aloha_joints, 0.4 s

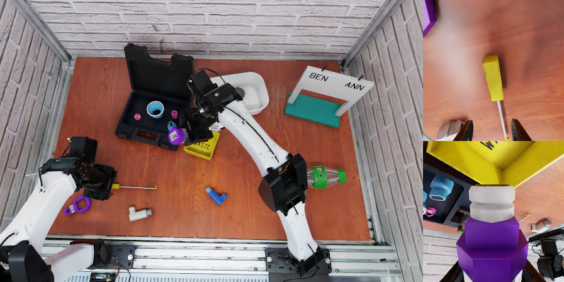R joints 35 133 128 -72 -32 106, 360 54 146, -16 55 -82, -93 -36 -6, 46. L joints 3 79 46 -56 7 -77, 212 292 60, 1 -13 -99, 98 -18 3, 38. Camera 67 -30 911, 34 0 -94, 2 -100 1
[0.057, 1.373, 0.799, -0.984, 0.127, -1.351, 0.43, 0.604, 2.315, 2.232, -1.258, -0.567, 1.852, 0.52]

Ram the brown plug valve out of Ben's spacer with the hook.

[0.146, 1.400, 0.824, -0.999, 0.165, -1.365, 0.42, 0.611, 2.332, 2.247, -1.276, -0.567, 1.854, 0.01]
